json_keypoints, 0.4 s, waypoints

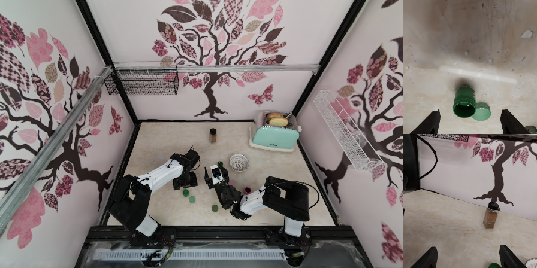R 274 29 164, 95 31 3, 30 -94 16, 66. L 217 164 66, 2 -1 -100, 20 -98 1, 65. Camera -124 72 885, 65 1 -76, 0 -100 -2
{"right": {"points": [160.0, -8.9, 160.8, 260.9, 68.9, 157.2, 287.0, -11.8, 171.0]}, "left": {"points": [214.9, 165.0, 186.3, 225.2, 121.7, 66.9, 208.4, 205.4, 65.7]}}

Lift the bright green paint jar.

{"right": {"points": [159.8, -9.0, 161.0, 261.1, 67.9, 157.5, 286.6, -11.2, 171.1]}, "left": {"points": [212.5, 164.5, 187.2, 219.3, 123.8, 66.7, 202.4, 207.4, 67.7]}}
